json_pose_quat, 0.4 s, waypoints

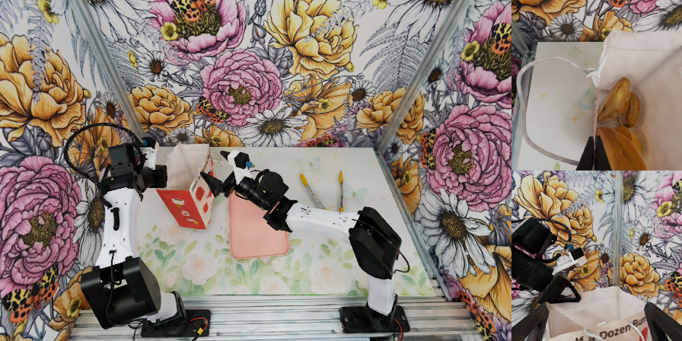R 341 178 354, 50 82 28, 85 -53 1, 92. L 391 365 260, 74 -15 -65, -12 -99 9, 2. Camera -137 72 888, 65 -2 -76, -2 -100 1
{"right": {"position": [0.341, 0.178, 0.354], "rotation": [0.388, -0.521, -0.293, -0.701], "gripper": 0.092}, "left": {"position": [0.391, 0.365, 0.260], "rotation": [0.068, 0.909, -0.036, 0.410], "gripper": 0.002}}

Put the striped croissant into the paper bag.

{"right": {"position": [0.338, 0.171, 0.371], "rotation": [0.393, -0.507, -0.284, -0.712], "gripper": 0.093}, "left": {"position": [0.391, 0.366, 0.251], "rotation": [0.068, 0.917, -0.032, 0.391], "gripper": 0.000}}
